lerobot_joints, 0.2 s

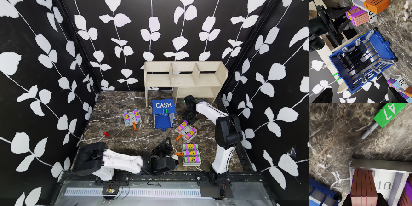R joints 18 111 84 -59 -4 64, 359 -182 65, 6 10 -99, -73 -68 -11, 31. L joints -87 83 40 1 -62 81, 168 -7 151, 90 -29 -32, -12 54 -83, 74. Camera -134 55 883, 64 0 -77, 1 -100 1
{"right_j1.pos": 17.7, "right_j2.pos": 110.5, "right_j3.pos": 84.0, "right_j4.pos": -58.5, "right_j5.pos": -4.2, "right_j6.pos": 63.6, "right_grip.pos": 33, "left_j1.pos": -87.4, "left_j2.pos": 82.7, "left_j3.pos": 40.5, "left_j4.pos": 0.6, "left_j5.pos": -62.3, "left_j6.pos": 80.5, "left_grip.pos": 79}

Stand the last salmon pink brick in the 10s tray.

{"right_j1.pos": 20.0, "right_j2.pos": 114.7, "right_j3.pos": 87.7, "right_j4.pos": -62.1, "right_j5.pos": -1.1, "right_j6.pos": 65.7, "right_grip.pos": 17, "left_j1.pos": -87.4, "left_j2.pos": 82.7, "left_j3.pos": 40.5, "left_j4.pos": 0.6, "left_j5.pos": -62.3, "left_j6.pos": 80.5, "left_grip.pos": 80}
